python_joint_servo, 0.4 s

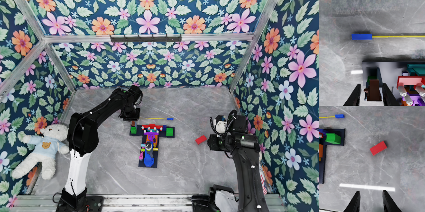R joints -12 55 53 -63 -17 -7, 223 -303 176, 44 19 -88, 3 -98 -20, 34. L joints -28 128 113 -68 -2 -24, 416 96 80, 12 -1 -99, -7 -100 0, 33. Camera -119 -67 883, 62 1 -78, 0 -100 -1
right.servo_j([-0.209, 0.966, 0.931, -1.096, -0.299, -0.123])
right.gripper.move(0.034)
left.servo_j([-0.481, 2.235, 1.974, -1.183, -0.039, -0.415])
left.gripper.move(0.033)

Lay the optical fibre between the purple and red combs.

right.servo_j([-0.098, 1.220, 0.991, -0.918, -0.376, -0.369])
right.gripper.move(0.033)
left.servo_j([-0.428, 2.001, 1.764, -0.967, 0.049, -0.151])
